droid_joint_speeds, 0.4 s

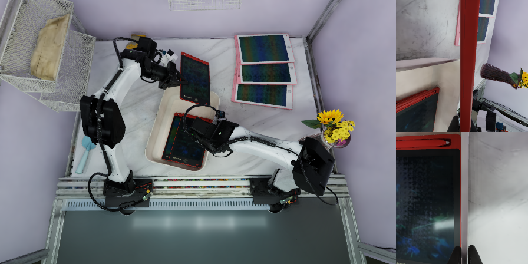R joints 61 91 63 -50 10 75, 176 -39 82, 23 9 -97, -24 -96 -14, 5. L joints -14 118 101 -57 55 -23, 399 65 168, -5 -84 -54, 4 -55 84, 5. Camera -45 4 911, 30 1 -95, -1 -100 -1

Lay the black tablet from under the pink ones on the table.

[0.00, 0.00, 0.00, 0.00, 0.00, 0.00, 0.99, -0.05, 0.35, 0.30, 0.34, 0.03, -0.33, 1.00]
